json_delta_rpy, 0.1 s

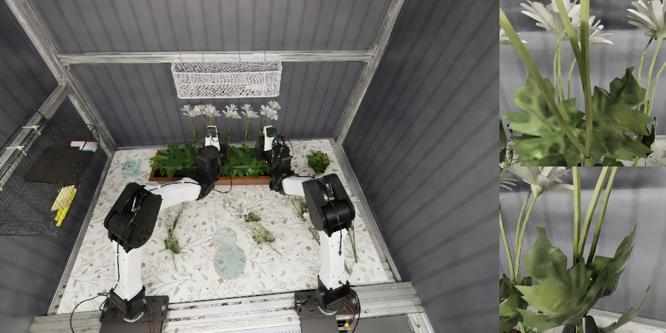R 567 -118 203, 95 32 -2, 32 -95 -6, 5. L 539 68 227, 100 1 -7, 1 -100 -1, 5. Camera -123 -39 880, 63 -3 -78, -3 -100 2

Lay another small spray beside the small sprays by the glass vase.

{"right": {"position": {"x": -0.2, "y": 0.2, "z": -0.7}, "grip": 0.03}, "left": {"grip": 0.03}}
